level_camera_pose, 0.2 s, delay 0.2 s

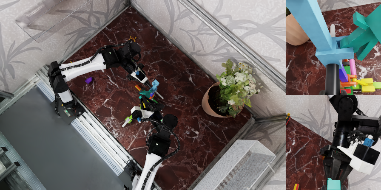R 0 822 163, -52 19 83, 57 -65 51, 12. L 16 916 266, 68 49 -55, -69 18 -70, 15. Camera 1166, 0 98 21, 100 0 0
R500706291448519583557435551012 L504729316568549445431518430015

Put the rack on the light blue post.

R500707291449520583557435550000 L504729316568549445431518430000
